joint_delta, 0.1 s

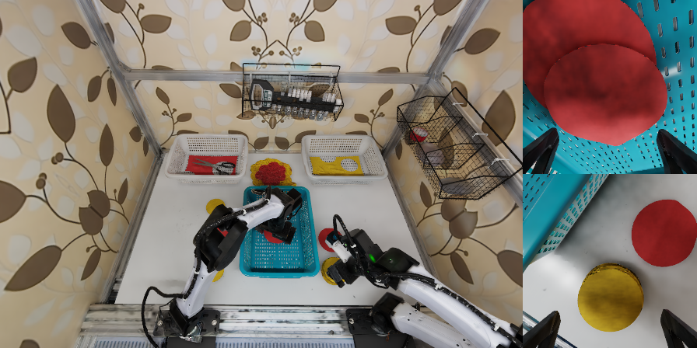R joints 36 50 32 -50 0 0, 154 -192 82, 30 22 -93, 58 -81 0, 93. L joints -45 125 95 -63 0 -21, 282 19 27, -4 2 -100, -42 -91 -1, 92. Camera -99 76 900, 62 -1 -79, -1 -100 0

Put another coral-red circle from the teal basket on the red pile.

R500500500500500501501 L502506493511500499501
